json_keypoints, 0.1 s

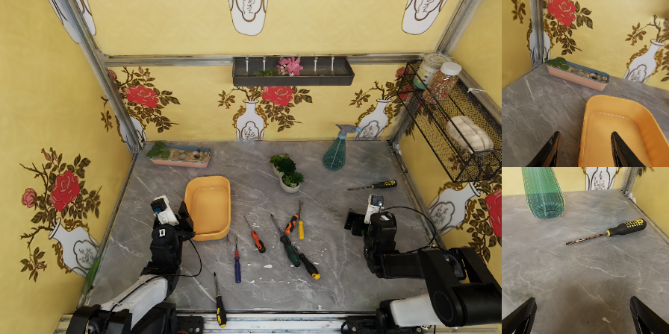R 339 -322 63, 89 -17 -43, -19 -98 1, 92. L 320 305 147, 98 13 -17, 16 -97 20, 50. Camera -124 54 882, 64 1 -77, 0 -100 -2
{"right": {"points": [232.7, -301.7, 114.7, 349.3, -267.3, 62.2, 328.6, -377.1, 63.3]}, "left": {"points": [202.7, 289.2, 166.8, 325.7, 271.2, 153.9, 314.3, 338.5, 139.9]}}

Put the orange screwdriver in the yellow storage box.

{"left": {"points": [197.6, 253.3, 175.2, 312.8, 245.0, 129.5, 295.7, 306.2, 120.4]}}
